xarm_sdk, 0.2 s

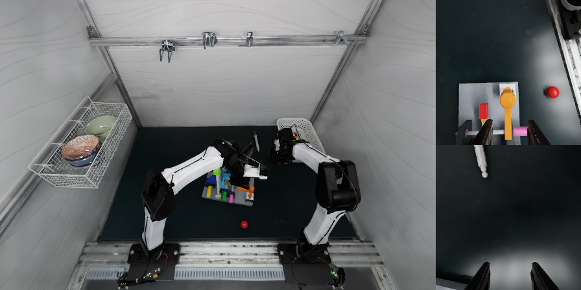R 414 -244 84, 37 14 -92, -15 -97 -21, 39. L 228 -81 182, -12 -48 -87, -97 22 1, 36. Camera -134 37 862, 65 1 -76, 0 -100 -1
right.set_servo_cartesian([414.1, -243.8, 83.6, -167.2, -19.6, -13.5])
right.set_gripper_position(348)
left.set_servo_cartesian([227.6, -81.1, 181.9, 179.4, -29.9, -102.5])
left.set_gripper_position(324)

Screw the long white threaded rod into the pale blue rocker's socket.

right.set_servo_cartesian([502.0, -219.7, 80.9, -175.1, -39.4, -3.2])
right.set_gripper_position(354)
left.set_gripper_position(327)
